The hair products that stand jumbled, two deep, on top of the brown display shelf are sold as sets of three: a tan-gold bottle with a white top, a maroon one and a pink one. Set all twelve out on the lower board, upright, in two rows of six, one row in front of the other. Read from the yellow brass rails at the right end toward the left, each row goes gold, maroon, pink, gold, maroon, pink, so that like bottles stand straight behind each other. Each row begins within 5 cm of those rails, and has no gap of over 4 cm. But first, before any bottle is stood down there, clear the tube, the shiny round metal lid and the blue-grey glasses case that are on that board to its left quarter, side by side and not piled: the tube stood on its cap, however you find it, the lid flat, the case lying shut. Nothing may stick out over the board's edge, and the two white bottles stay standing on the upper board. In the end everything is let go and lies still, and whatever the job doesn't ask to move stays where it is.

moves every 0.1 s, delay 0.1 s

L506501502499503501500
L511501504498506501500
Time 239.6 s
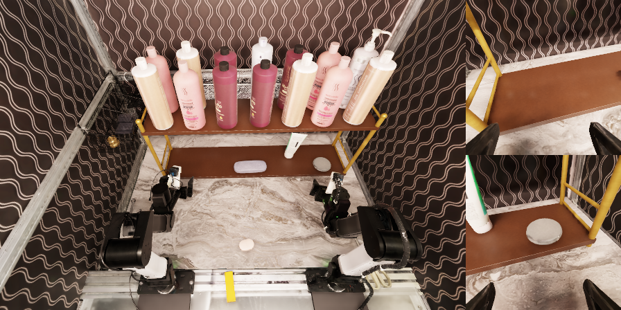C551 R594703374518530594598505480093 L435695380516527595598507482092

L522502509497513503500
L534501514496519504500
L544501517496525505500
L548503515495528505500
L549506513494529505500
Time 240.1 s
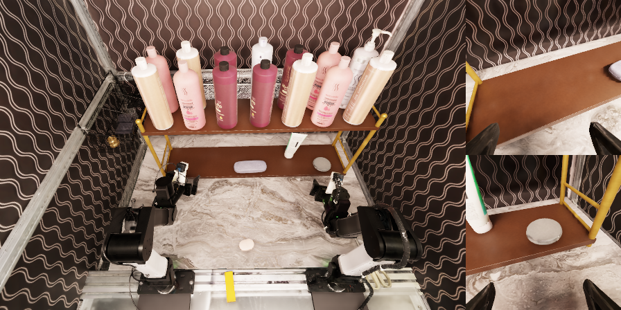C551 R594703374518530594598505480093 L445695385532533589593509463092

L549507512493529506500
L550507511493530506500
L549507510493530506500
L549509508492530505500
L548510506491530505500
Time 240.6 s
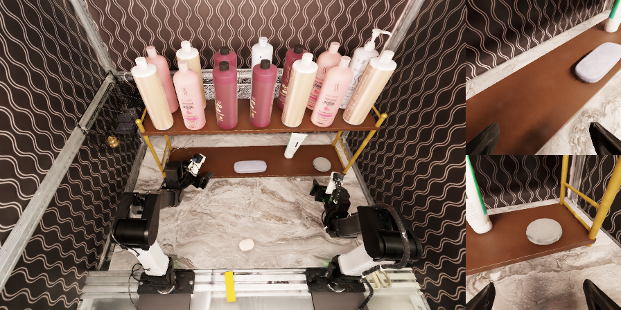C551 R594703374518530594598505480093 L461696392554541574577511437092

L548510505491530505500
L548510504491530505500
L547510502491530505500
L547512501490531505500
L544512499490530505500
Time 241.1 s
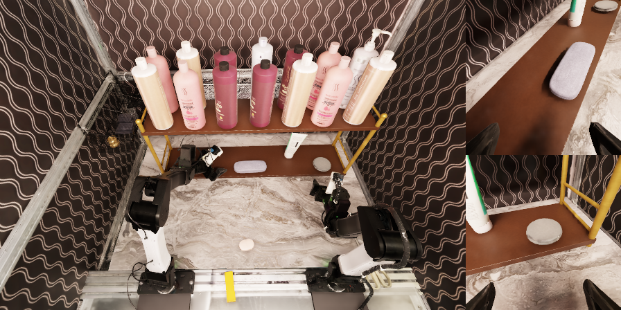C551 R594703374518530594598505480093 L479698400571550549552510415092

L540511497490528504500
L530511491490523503500
L525510488491520502500
L521509488491517501500
L520506490492516501500
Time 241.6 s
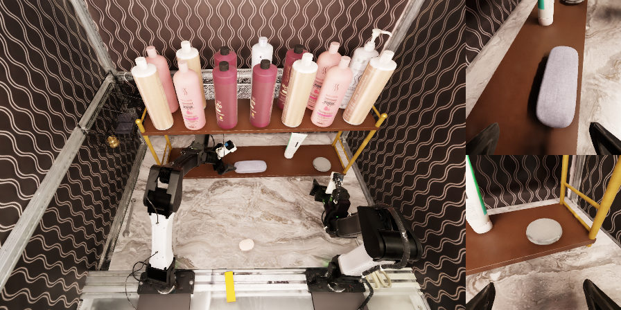C551 R594703374518530594598505480093 L492701404578558524525506403092

L518505491493514500500
L515504490493512500500
L511504489494510499500
L510503490494509498495
L511503491494509498495
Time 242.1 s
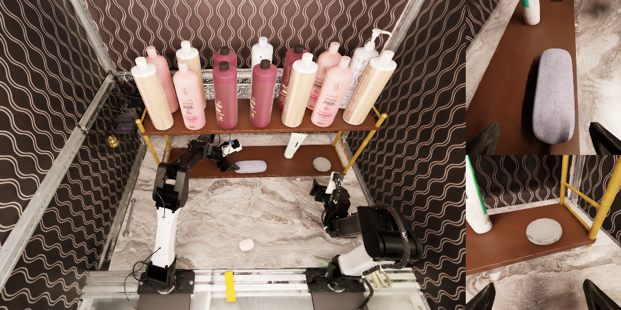C551 R594703374518531594598505480093 L497702405578561514515504401091

L513502493495509498500
L513501493495509498500
L510501491495507498500
L507501490495505497500
L504501490495504497500
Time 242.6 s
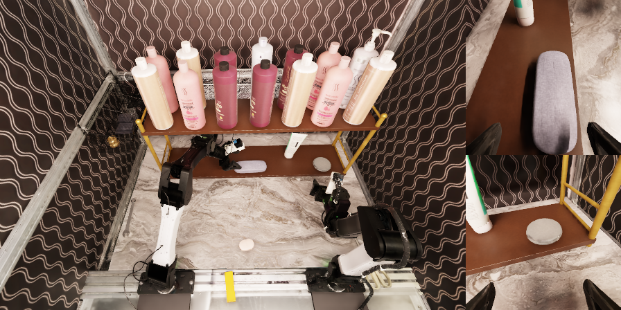C551 R594703374518531594598505480093 L499702406578562508509502400088

L504501491496504497500
L505500492496504497500
L505500493497504496500
L504500494497503497500
L503500495498502498500
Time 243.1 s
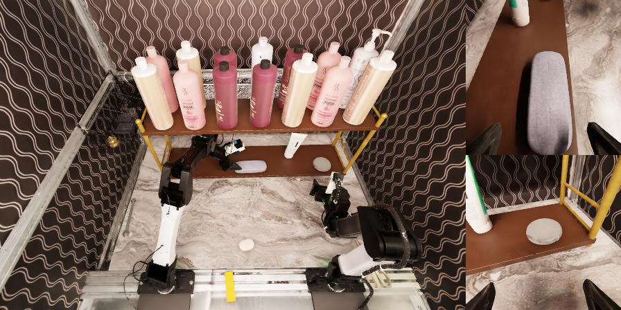C551 R594703374518531594598505480093 L500702404579561505507500400088

L502499497
L502499500
hold
hold
hold
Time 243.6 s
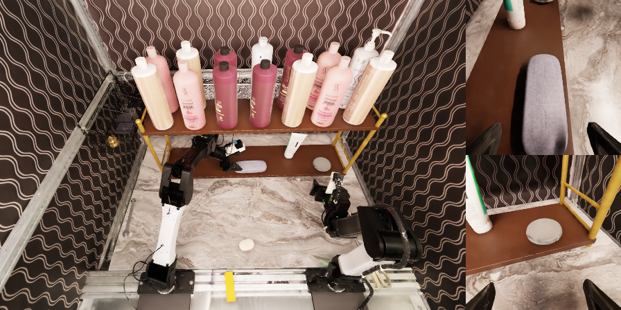C551 R594703374518531594598505480093 L501702403580560503505498400088

hold
L506507500
L512513500
L521523501
L526531501
L520530501
L515528503
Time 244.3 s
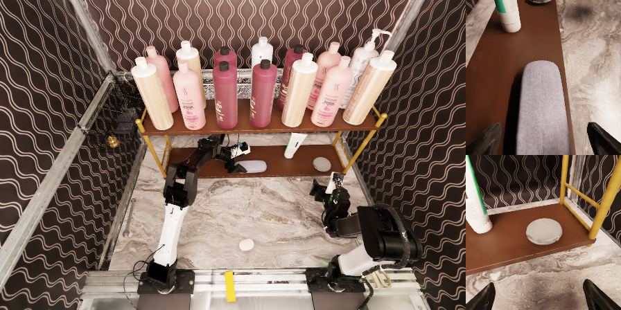C551 R594703374518531594598505480093 L508707402581559501502498400088

L511523506501497502500
L507517507501497502500
L501513507501497502495
L497508508502497502495
L497503508502497502490
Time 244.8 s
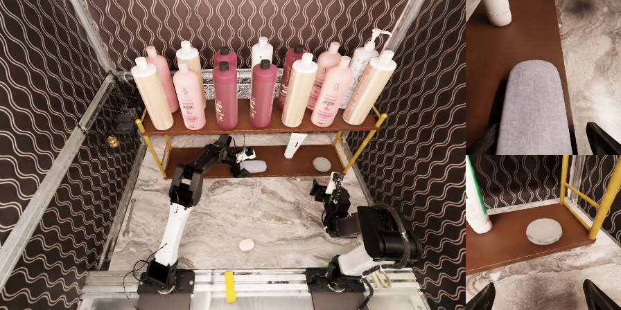C551 R594703374518531594598505480093 L513714401581559499502496400083

L497502508502497502490
L497502507502497502490
L497502506502497502490
L498502504501498502490
L498502502501499501490
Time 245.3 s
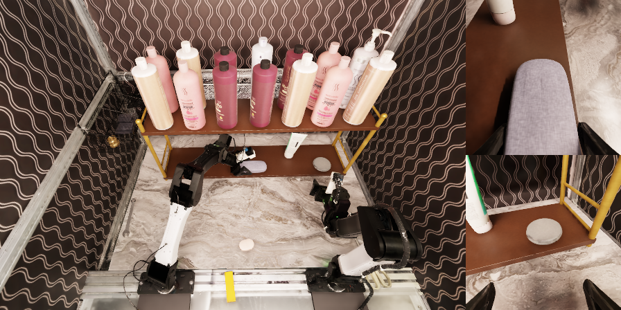C551 R594703374518531594598505480093 L513714403580559501503498400066

L499501500500499501490
L500501499500500500490
L500501499500500500495
L499501499500500500495
L499493498500500500495
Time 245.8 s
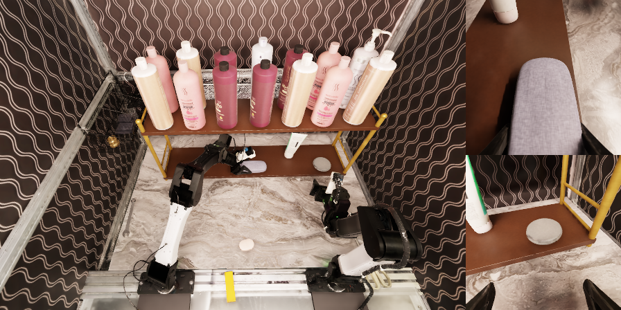C551 R594703374518531594598505480093 L513714404580560503504499400061

L499486498499500500505
L499478498
L500471498
L500472498
L501473500
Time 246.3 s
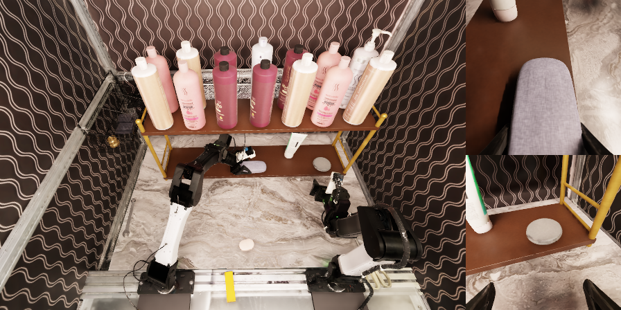C551 R594703374518531594598505480093 L512713403579561501505496400061

L502475500502501499500
L502474501503501498500
L503474502504501498500
L502474503504501497500
L503475503504501497500
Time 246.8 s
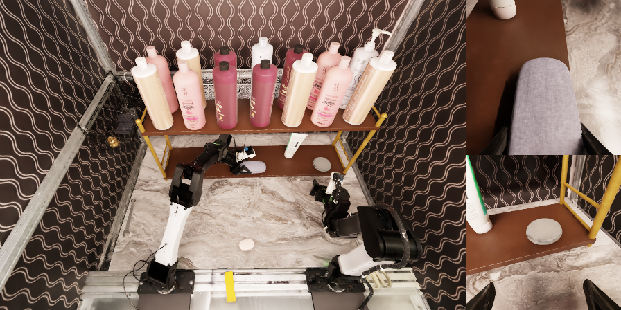C551 R594703374518531594598505480093 L512713402578562501505495400061

L502478502504501497500
L502482501503501498500
L502488500
L502496499
L501502498
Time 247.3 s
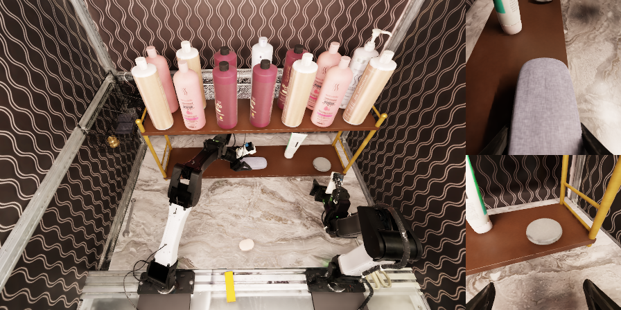C551 R594703374518531594598505480093 L512706404579561503505499400061

L500504498
L500504498
L500503498
L500503498
L500504498
L500504499
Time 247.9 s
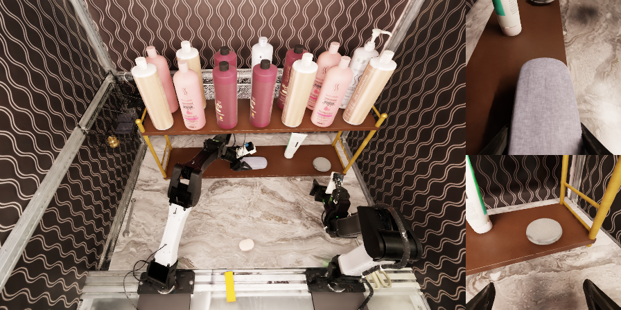C551 R594703374518531594598505480093 L513706403580560503504499400061

L500504499
L500504499
L494504500499497500500
L488504501499494500500
L476502504500487500500
L466493512503480499500
L457485521506474499500
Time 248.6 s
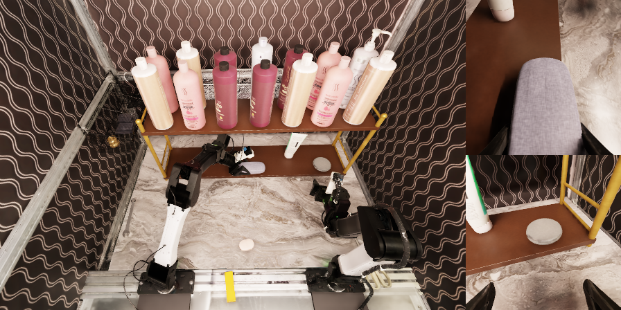C551 R594703374518531594598505480093 L509712399579561502509492401061

L453482529508470500500
L453484531509469501500
L453489530508468501500
L452492528507468501500
L450492528507467501500
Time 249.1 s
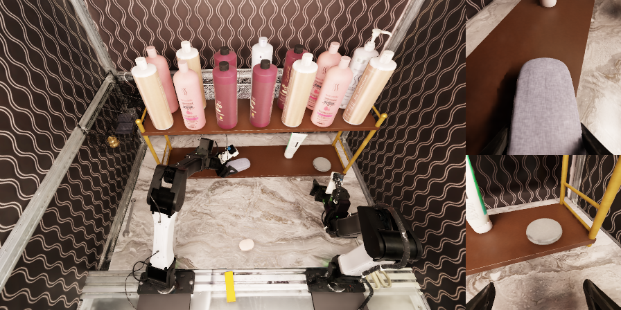C551 R594703374518531594598505480093 L491710401574562527539493408061

L448490529507466502500
L447488529507466502500
L462486527507474502500
L461487525507474501500
L457489523507473502500
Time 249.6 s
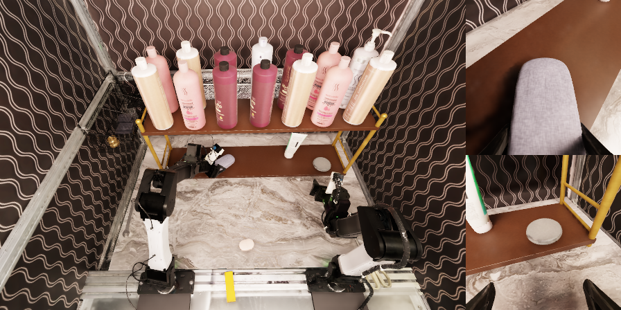C551 R594703374518531594598505480093 L475710405560563549567494426061

L448492521506469502500
L442490523506466502500
L440488525507465502500
L440487524507465502500
L440486523507465502500
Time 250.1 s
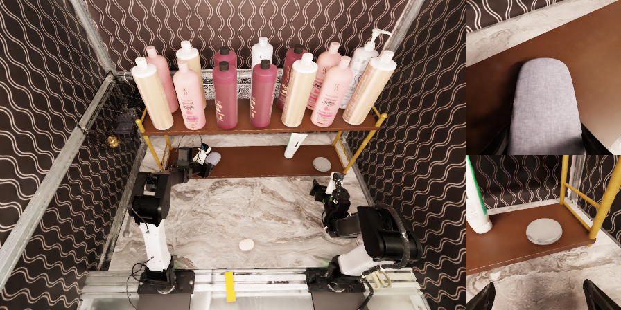C551 R594703374518531594598505480093 L459711408541564564586495450061

L439487521507465503500
L438487520507465503500
L440487518507466503500
L452487515507473503500
L457488513507474503500
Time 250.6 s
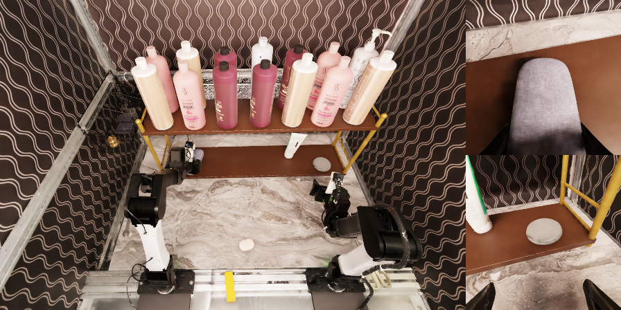C551 R594703374518531594598505480093 L441711412516565574598497481061

L461490512507475503500
L462492512506476503500
L466493511506479503500
L470497510506484503500
L475501510506487503500
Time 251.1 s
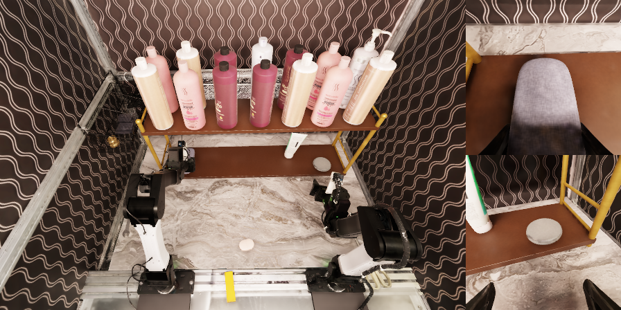C551 R594703374518531594598505480093 L433711413502564576600498500061

L478503509506489503500
L480508508504490503500
L481513507503491503500
L481517505502491503500
L481517505502491503500
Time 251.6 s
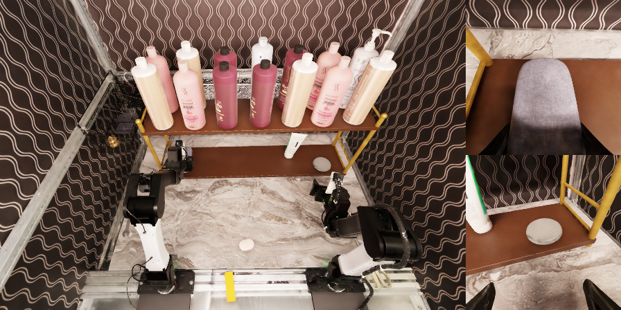C551 R594703374518531594598505480093 L430711414498562578600498504061

L482512505503492503500
L483509505503492503500
L484506505503492503500
L485507505503492503500
L485507505503492503500
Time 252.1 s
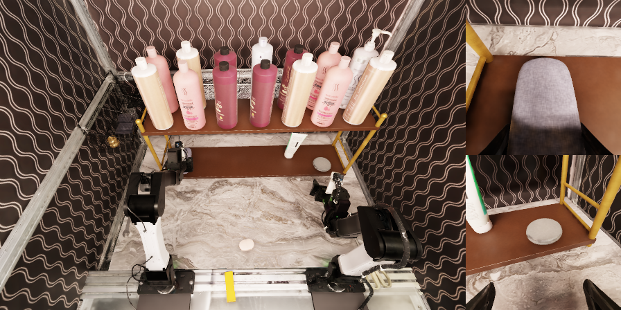C551 R594703374518531594598505480093 L429713414498562578600498505061

L485507504502492503500
L487507503502493502500
L489503502501495502500
L493501501501497501500
L496501500
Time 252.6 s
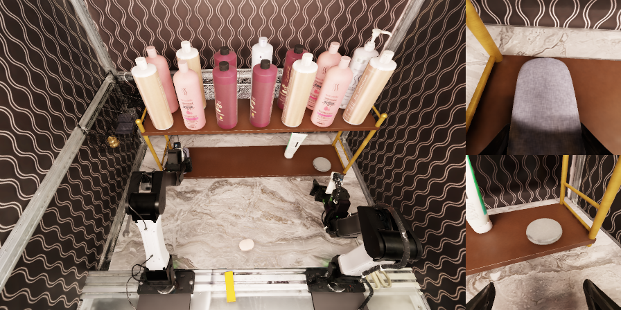C551 R594703374518531594598505480093 L426714415491560579599500511061

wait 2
L502501499
L502501499
L502501499
L502501499
hold
L502501499
L501501499
L502501499
L501501499499501500515
L501501499499500500515
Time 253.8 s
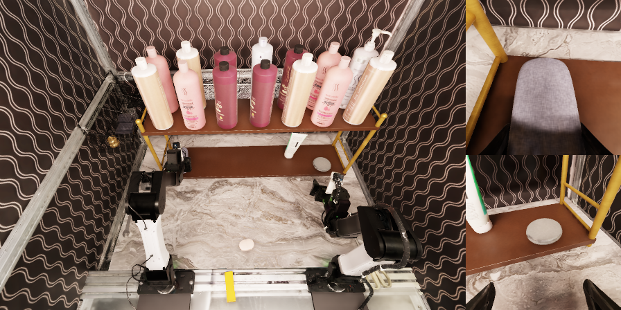C551 R594703374518531594598505480093 L425714416491560580599500512063

L501501499499500500510
hold
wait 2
R501501504498501500500 L502491490
R502502508497501500500 L502481481
R503502513496502500500 L503468474
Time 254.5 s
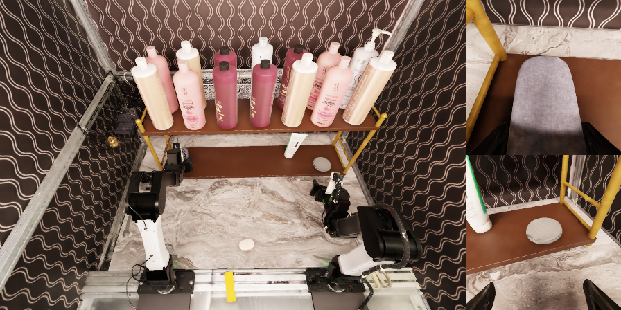C551 R594703374518531593598505480093 L425715414491561579599500512075

R503502516495502500500 L504452475
R504504516493503500500 L505445477504500500500
R503506511494503500500 L505459483
R504508513492504501500 L512469480505502500500
R504511517490504501500 L519475477507504500500
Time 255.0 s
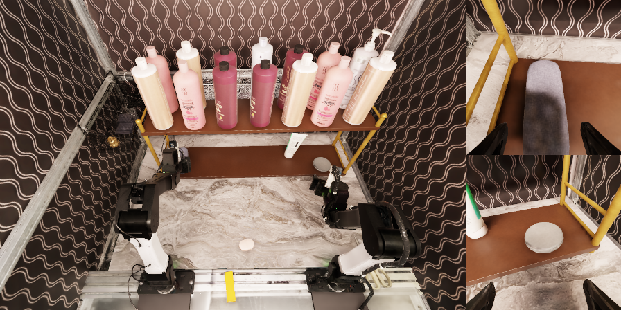C551 R595702380519535592597504478093 L427700406491559580599500511075

R504509520490504501500 L522475475509505500500
R504509520490504500500 L526464480516506499508
R504512518488504500500 L529457484522506499508
R504514517488504500500 L531458484523507498500
R504515517488505501500 L532457485524507498500
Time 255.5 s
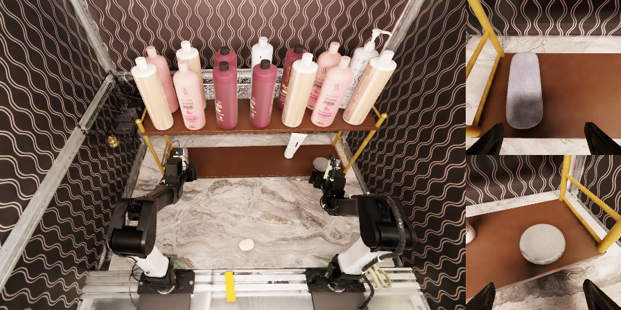C551 R597704390522545586596502474093 L439697392500552585600499501082

R504517515489505501500 L530454486525506498500
R504518514489504500500 L530454485525506498500
R503518512492503500500 L528454485525505498508
R503517510495502500500 L524456487523504498508
R503515508497502500500 L520459489521503498500
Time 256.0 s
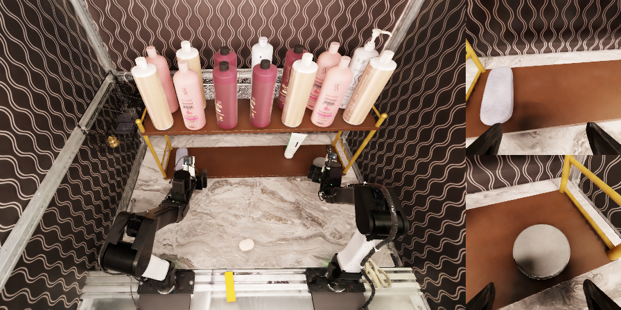C551 R598710396524554580596500471093 L452690384511534593599498489090

R503511508 L515462491519502498500
R503504510 L511466493517501498500
R504501510 L508469494515501499500
R504500509 L507471495513500499500
R504500508 L506473495512500499500
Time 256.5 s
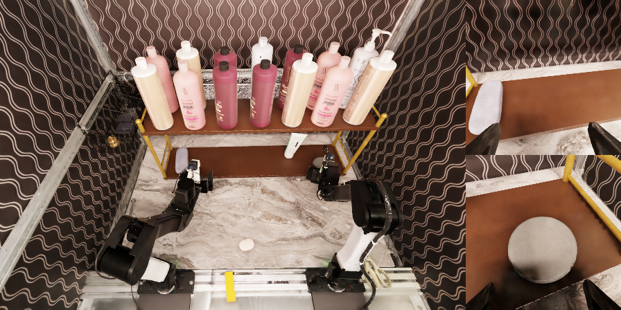C551 R598714397524557578596499471093 L458685381515522596599499484090

R503500508 L506474495511500499500
R503498509503502499500 L505476495510500499500
R504498509503502499500 L504477495510500499500
R504498508503502499500 L503478496510500499500
R504498507 L501480497508500499500
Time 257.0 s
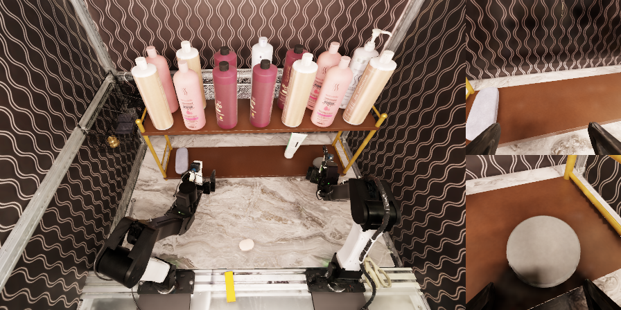C551 R598716398524557578596499471093 L460682379517517597598499483090

R503498506 L500481499507500499500
R504498505 L500483499507499499500
R504498504 L500483499506499499500
R504498504 L499484499506499499500
R503498504 L499485499505499500500
